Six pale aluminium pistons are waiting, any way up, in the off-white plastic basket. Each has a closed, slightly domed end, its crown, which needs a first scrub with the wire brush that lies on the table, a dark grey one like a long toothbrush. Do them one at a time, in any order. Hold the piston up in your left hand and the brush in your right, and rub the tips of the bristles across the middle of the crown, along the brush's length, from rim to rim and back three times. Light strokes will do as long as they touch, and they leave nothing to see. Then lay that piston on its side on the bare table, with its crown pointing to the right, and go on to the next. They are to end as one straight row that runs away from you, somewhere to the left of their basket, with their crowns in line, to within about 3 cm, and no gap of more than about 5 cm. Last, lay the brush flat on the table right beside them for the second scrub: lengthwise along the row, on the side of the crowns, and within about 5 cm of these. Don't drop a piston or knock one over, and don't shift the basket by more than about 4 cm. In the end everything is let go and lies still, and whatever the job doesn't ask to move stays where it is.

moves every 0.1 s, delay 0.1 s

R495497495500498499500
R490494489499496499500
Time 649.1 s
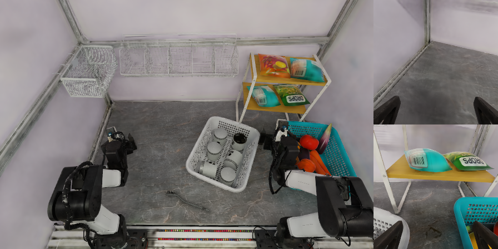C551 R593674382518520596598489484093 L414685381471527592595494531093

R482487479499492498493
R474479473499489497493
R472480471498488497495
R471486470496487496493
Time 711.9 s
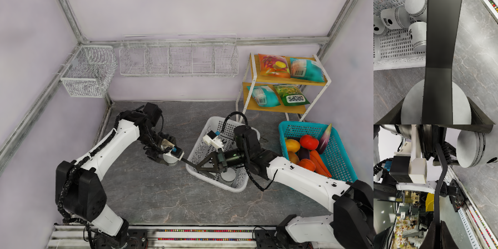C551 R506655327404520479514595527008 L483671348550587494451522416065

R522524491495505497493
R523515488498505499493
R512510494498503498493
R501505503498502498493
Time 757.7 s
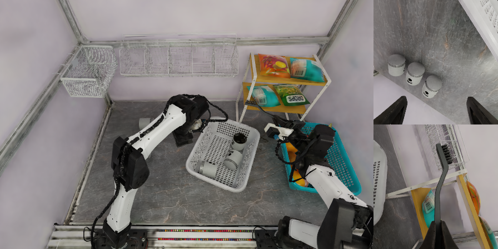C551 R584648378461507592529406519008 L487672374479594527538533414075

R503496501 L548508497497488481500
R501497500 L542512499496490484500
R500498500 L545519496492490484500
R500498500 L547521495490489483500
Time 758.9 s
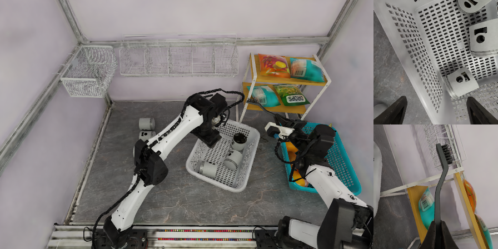C551 R585647379464506593529406517008 L518677370514598512571498429075

L550517496491490482500
L548515498493491482500
L547514500494492483500
L542512501495493484500
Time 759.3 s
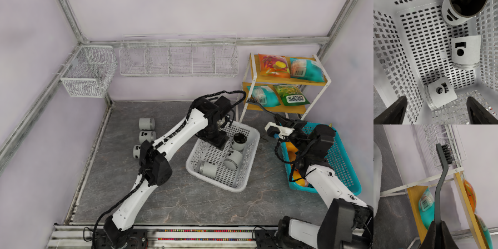C551 R585647379464506593529406517008 L527680368525597506576484437075

L538514501494494486500
L535515500495496488500
L531515500495497489500
L528515500496498491500
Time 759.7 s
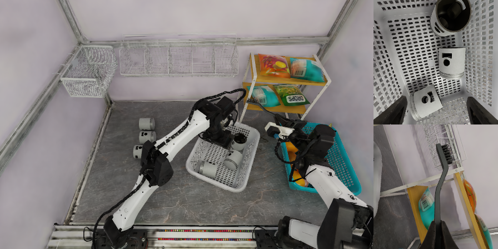C551 R585647379464506593529406517008 L534680368534594505579474444075

L526514500496499491500
L526513500497499492500
L526515499497499492500
L525516499497499493500
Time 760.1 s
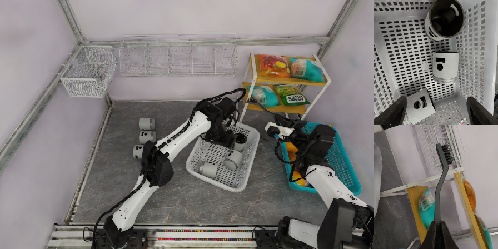C551 R585647379464505593529406517008 L537681368539592504579469447075

L522515499497500494500
L519510501498501494500
L517510502499501495500
L516510502499502495500
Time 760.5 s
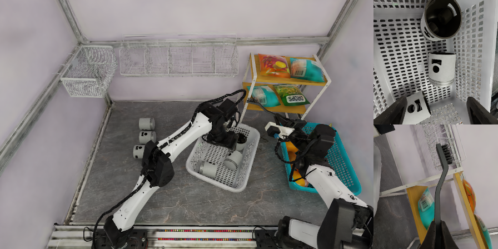C551 R585646379464505593529406517008 L539682367540592503579467449075

L516509502499502495500
L516509502499502495500
L513508502500502496500
L510502501501501497500
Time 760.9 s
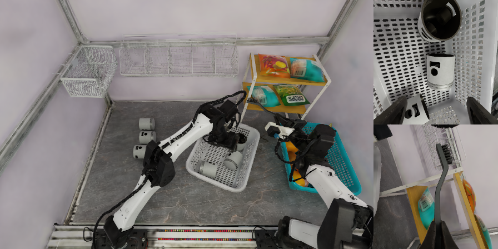C551 R585646379464505593529406517008 L541685367541591501579465449075

L506496500501501497500
L503497500
L500498500
L498498500
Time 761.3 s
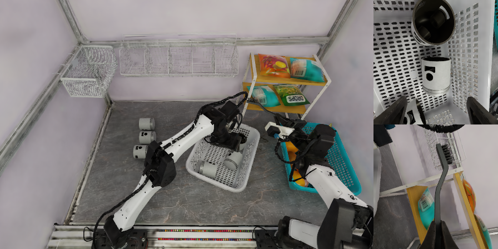C551 R585646379464505593529406517008 L543685367544590501577463448075

L498498500
L498499501
L498499500
L498499500
L498499500
L498499500
L498499500
L498499500
L500502500
L501505500501499499500
L505513500502499498500
L509517501504498496500
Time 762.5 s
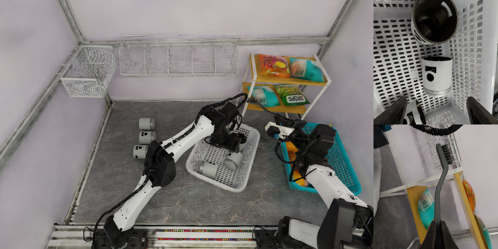C551 R585646379464505593529406517008 L543689367543590500578463449075

L516514504507497493500
L521511505509497491500
L523508506509498490500
L522505507509498491500
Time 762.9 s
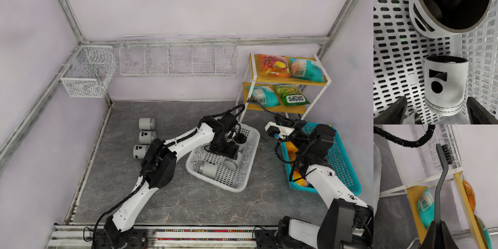C551 R585646379464505593529406517008 L544700365543590500578462450075

L518498508508498492500
L515497507507498494500
L511499506506498496500
L509500504505498497500
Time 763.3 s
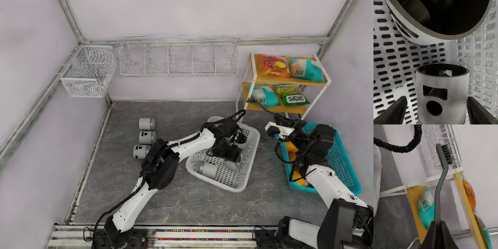C551 R585646379464505593529406517008 L548704364549587503576459449075

L507502503504498498500
L505503503503498499500
L503504504503498500500
L502505503503498500500
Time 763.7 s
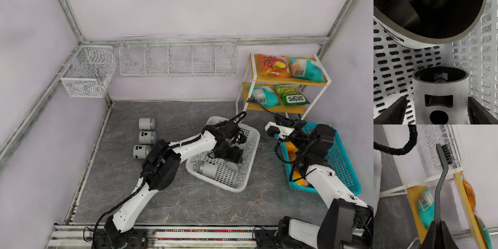C551 R585646379464505593529406517008 L550705364551586504575458449075

L502507502503499501500
L502508502
L500507503502499502500
L499507503
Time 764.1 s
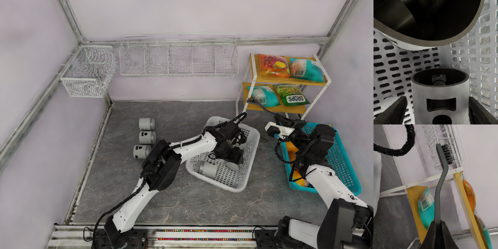C551 R585646379464505593529406517008 L551705364552585505575458449075

L499507503
L499507503
L499506503
L499507503
L499506503
L499506502
L499506502
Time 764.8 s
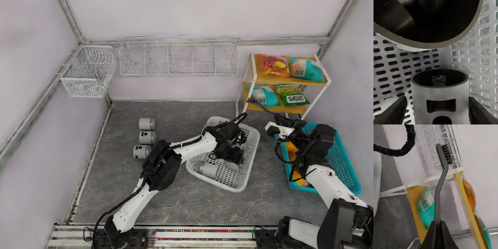C551 R585646379464505593529406517008 L552705364552585506575458448075

L498506501
L498506501
L498506500
L498506500
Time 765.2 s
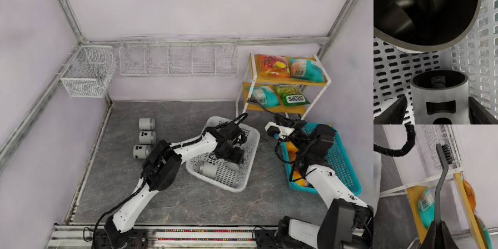C551 R585646379464505593529406517008 L552705364552585507575459448075

L498506500
L498505499
L498505498
L497504498
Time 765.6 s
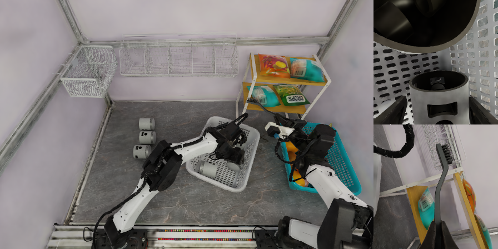C551 R585646379464505593529406517008 L553706364552585508575459448075

L497503498
L497503498
L497503498
L497503498
L497503498
L497503498
L497503498
L497503498
L497503498
L499504499
L501506500
L502506500
L501504500
hold
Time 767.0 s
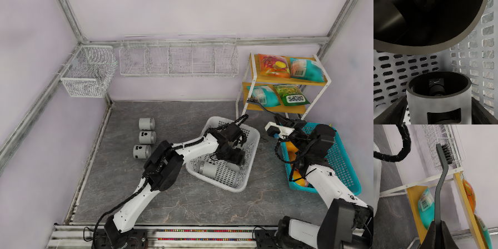C551 R585646379464505593529406517008 L553708364552585506575458448075

L498499502
L498499502
L498499502
L499499502
L498499502
L499499502
L499499502
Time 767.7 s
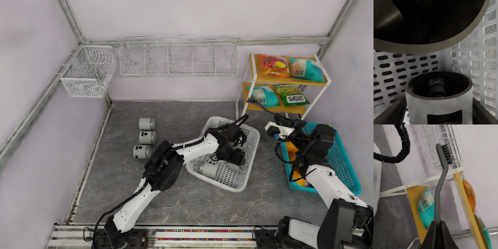C551 R585646379464505593529406517008 L553708364551586506575458448075

L499499502
L500499502
L500499502
hold
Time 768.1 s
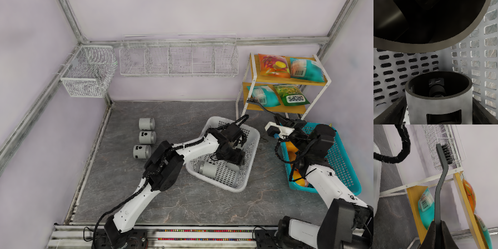C551 R585646379464505593529406517008 L553708364551586506575459448075

hold
hold
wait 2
L500500501500500499475
L501500501500499499475
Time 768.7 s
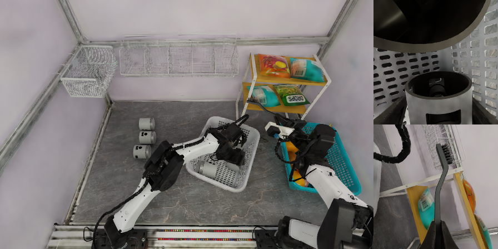C551 R585646379464505593529406517008 L553708364551586506575459448071

L499501501500499500485
L499501502500499500484
L499501502500499500484
L499494502503498499490
L500486502505497497490
L499472503510496495490
L499457504514494492490
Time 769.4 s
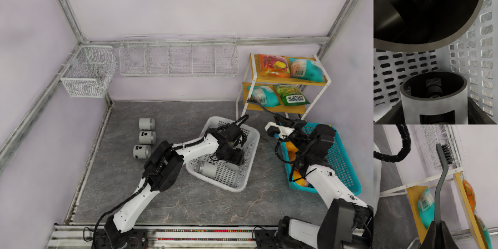C551 R585646379464505593529406517008 L553707364552585507575459448067

L501450504515495492490
L501438503515495490490
L504425502516496487490
L510425501514498485490
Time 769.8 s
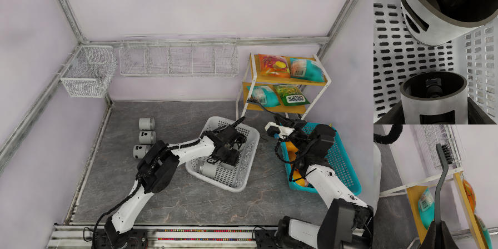C551 R585646379464505593529406517008 L545706365545587519581469451067

L520427503512500482490
L522423501513501481490
L514421497513500483490
L515425496512501483490
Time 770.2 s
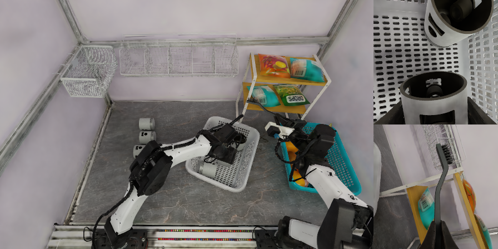C551 R585646379464505593529406517008 L541700366542587527584474452067

L521428497510502482490
L516427496511501483490
L507425492512500485490
L508428491511500485490
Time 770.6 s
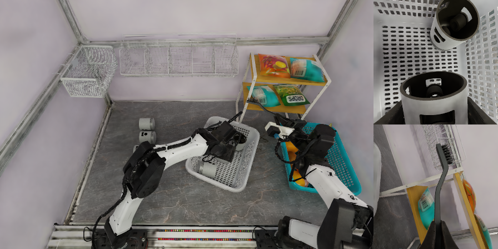C551 R585646379464505593529406517008 L538693366541585533585477452067

L513430493510501484490
L508429496512500483490
L498430495514499485490
L489424495517497485490
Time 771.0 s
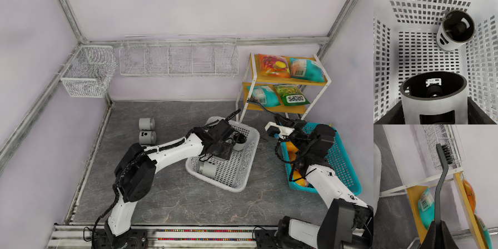C551 R585646379464505593529406517008 L533686365539583539587481454067

L500425498516498483490
L511433501513500482490
R495502497 L506438503515500483490
R490504495499499500493 L496439503518498484490
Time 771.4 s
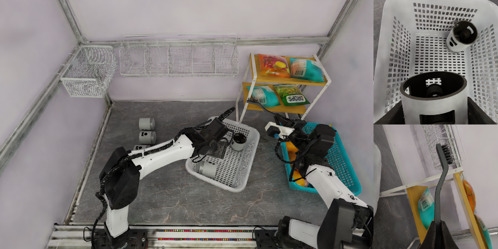C551 R585646379464505593529406517008 L526678365536580547589486456067

R486506492498498501493 L486431503522497484490
R490509494497499501493 L497428505521498482490
R483518489495498502493 L497423509523498481490
R475525485493497503493 L493426511524497482490
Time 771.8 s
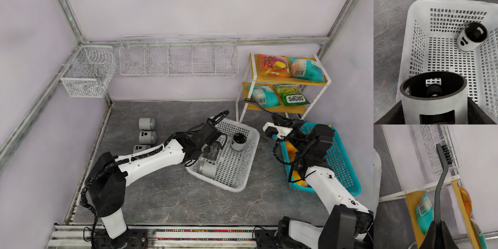C551 R581644377461503592528405515008 L518674364533576556591492458067

R466529480492495504493 L483429509525496483490
R465528479492495505493 L480425510527495483490
R466528480492496505493 L481422511528495483490
R466529481491497505493 L482421511528496483490
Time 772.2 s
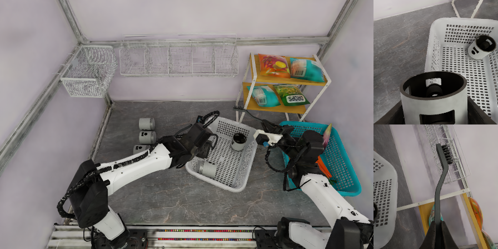C551 R570649371454506589529407521008 L507667365528567568593498463067

R477524486493499503493 L491429509524498483490
R478523486493499503493 L490431508524498483490
R476524485493499503493 L488431507525498483490
R469527482492497504493 L481429507527497484490
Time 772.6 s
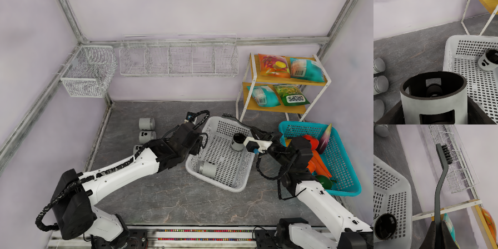C551 R559653366449508586531409527008 L498659367524557579595503469067

R476524485493498503493 L488430506525498483490
R479522487494499503493 L489428506526498483490
R477520486495499503493 L488428505526498483490
R470521482495498504493 L482429505527498484490
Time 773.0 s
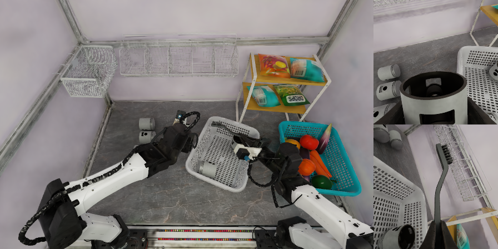C551 R549658361444512582531411534008 L489653368519547586597508475067

R477517486496499503493 L487432504525499484490
R478515487497500504493 L494434503523501484490
R476515487497500504493 L500438501522502484490
R470520484496498504493 L500440500521503484490
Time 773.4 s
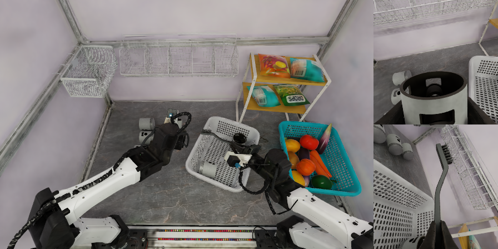C551 R539662355439514578531414540008 L482648370514537592598510481067

R478517488497499503493 L501443499519503484490
R478511493498500504493 L505443499518504484490
R472506494499499504493 L508445498517505484490
R465505493499497504493 L510448498516505484490
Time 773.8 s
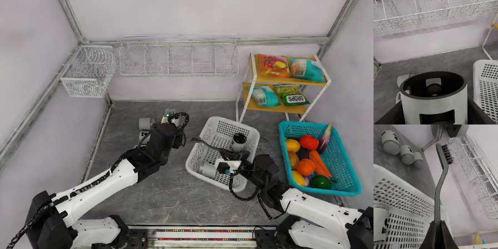C551 R529668351435516574530416545008 L479646371512534593598512483067

R465496499500497504493 L510449497515505484490
R470483507503498506493 L510449497515505483490
R474478510504499506493 L510452498515505484490
R478482507504499505493 L510461499512505486490
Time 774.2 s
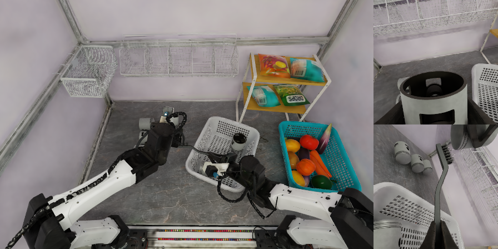C551 R518670349430519569528418550008 L479642370513529595598509483067

R481488504502498504493 L510472501509504490490
R486491504502499503493 L508483502506503493490
R488492504502499503493 L506488503504501495490
R489492503502499503493 L503491502503500497490
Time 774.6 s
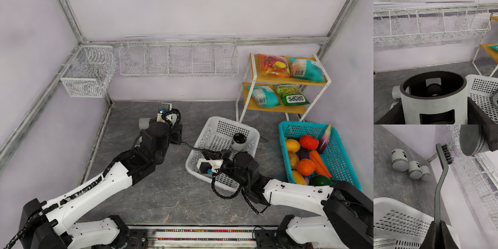C551 R512667351428517568528418550008 L480635370518521596598502481067

R489492503502499503493 L502495502
R489492503502499503493 L501498501
R489492503502499503493
R490493503502499503493
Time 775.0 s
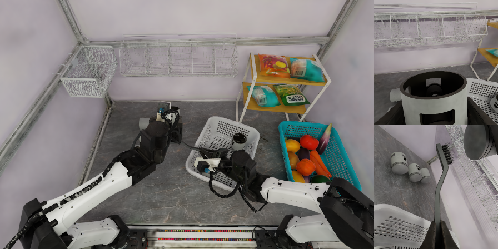C551 R509666351427516567528418550008 L481634370519519596598500481067

R493493502502499502493
R495494502
R496495501
R497496500
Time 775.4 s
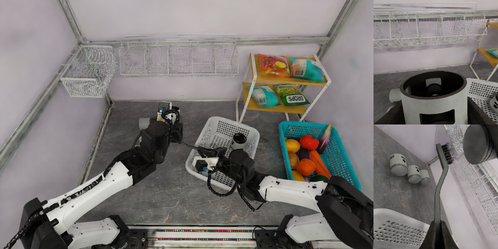C551 R508665352427516567528418550008 L481634370519519596598500480067

R497497500
R497497500
R497497501
R498497501
R499497500
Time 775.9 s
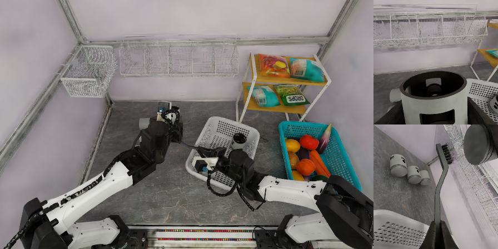C551 R508665352427515566528418549008 L481633370519518596598500481067

R500497500
hold
hold
hold
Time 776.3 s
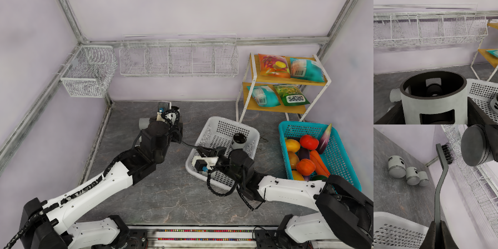C551 R507664352427514567529417549008 L481633370519518597598500481067

hold
R503492507501502502493
R505483514503504503493
R514480515503506504493
R523482514503507504493
R527491508502507503493
R527496502501506502493
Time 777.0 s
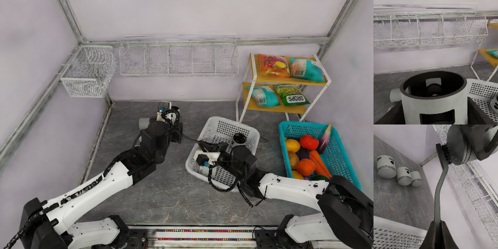C551 R510659356429509569533417545008 L481633370519518597598500481067

R516498502500504501493 L500504500
R505498502500502501493 L500505500
R487497503500499501493 L500505500
R473496503500497501493 L500505500
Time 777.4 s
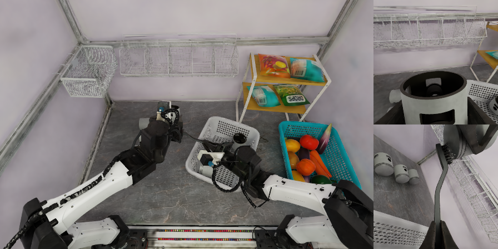C551 R513659356430509571534417544008 L481632370519518597598500481067

R462494505500495501493 L500504500
R458492503500494502493 L501503500
R468492503500496502493 L501502499
R477493503500497502493 L501502500
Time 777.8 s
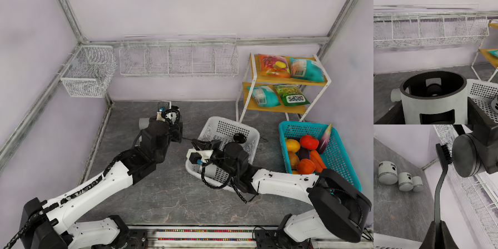C551 R501659357425510566530417546008 L481633370518519597598500482067

R495495502500500502493 L502502499
R508497502500502502493 L501502499
R524499500500505502493 L501502500
R537500499500507502493
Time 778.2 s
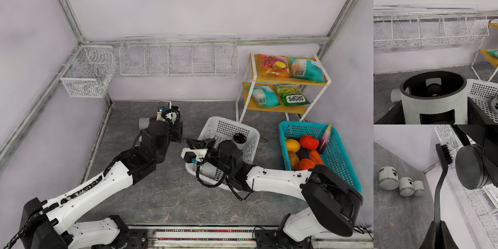C551 R497658357424509564529417547008 L481633370518519597598501481067

R548501498500509502493
R551501500500510502493
R542501501500509502493
R534501501500508502493
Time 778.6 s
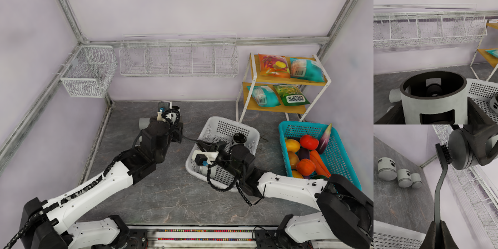C551 R507659356427509568532417545008 L481633370519519596598500480067

R516499502500505502493
R504499503500502502493
R487497504500500501493
R473495504499497501493
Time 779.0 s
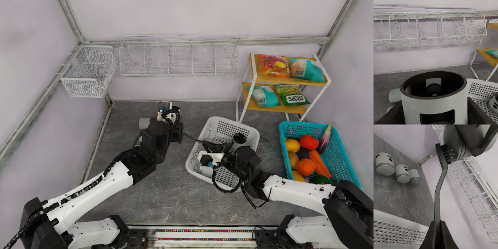C551 R513660355429509570533417544008 L481634370519519596598500480067

R463492505500496502493
R460491504500495502493
R469492504500496502493
R477493503500498502493
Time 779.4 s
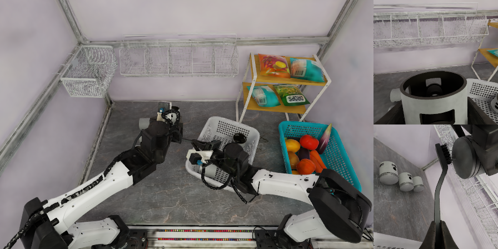C551 R501659357425510566530417547008 L481634370518519597598501481067

R495495502
R507497501500502502493
R524499501500505502493
R537500499500507502493
